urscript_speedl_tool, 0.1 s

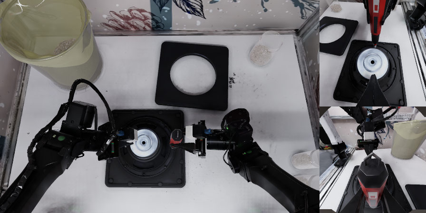R 37 687 121, -98 18 5, 5 3 100, 32. L -105 715 114, 73 68 5, 9 -3 -100, 0. Camera 848, -1 95 31, 100 1 0

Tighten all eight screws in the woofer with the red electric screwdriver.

speedl(in_tool([-0.016, 0.003, -0.002, -0.01, -0.02, 0.02]), a=5) # right
rq_move(255) # right
speedl(in_tool([0.000, 0.000, 0.000, 0.00, 0.00, 0.00]), a=5) # left
rq_move(255) # left
